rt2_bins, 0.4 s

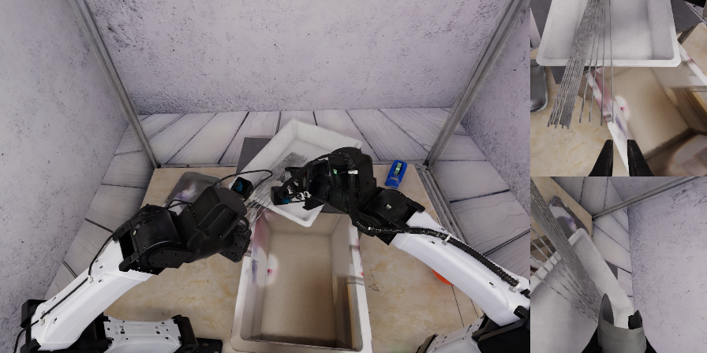R 315 44 383, 64 70 -32, 44 0 90, 21. L 180 142 344, 61 -31 -73, -44 -90 1, 12. Camera -150 43 883, 67 9 -74, 9 -100 -4

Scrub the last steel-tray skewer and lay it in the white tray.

0 136 119 124 136 182 110 207 127 128 130 128 128 128 226
